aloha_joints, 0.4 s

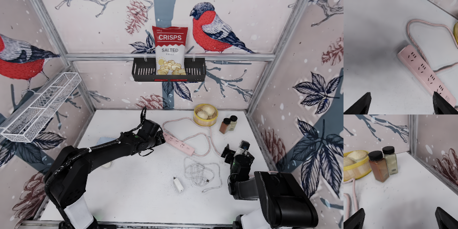R joints -2 88 12 62 18 7, 355 -364 98, 92 -33 -24, -35 -94 -6, 94. L joints -35 102 71 -19 -12 -50, 402 66 107, 62 -17 -76, 19 -91 37, 82. Camera -88 -37 802, 70 2 -71, 2 -100 -1
[-0.605, 1.788, 1.231, -0.327, -0.210, -0.866, 0.87, -0.029, 1.540, 0.213, 1.087, 0.320, 0.128, 1.00]

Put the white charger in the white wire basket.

[-0.772, 1.921, 1.498, -0.719, -0.286, -1.161, 0.79, -0.029, 1.540, 0.213, 1.087, 0.320, 0.128, 1.00]
